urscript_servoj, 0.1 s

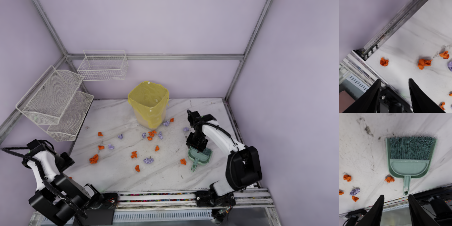R joints 18 87 67 -73 -6 47, 232 -209 127, -6 7 -100, -48 -87 -4, 46. L joints 50 66 50 -62 0 1, 141 470 120, 13 15 -98, 74 -67 0, 52. Camera -130 -48 897, 63 -3 -78, -3 -100 2
servoj([0.3150, 1.5159, 1.1734, -1.2666, -0.1000, 0.8136]) # right
rq_move(129) # right
servoj([0.8670, 1.1574, 0.8673, -1.0819, -0.0077, 0.0151]) # left
rq_move(114) # left

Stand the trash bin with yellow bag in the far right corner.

servoj([0.3370, 1.5462, 1.2521, -1.3635, -0.1048, 0.8510]) # right
rq_move(128) # right
rq_move(112) # left
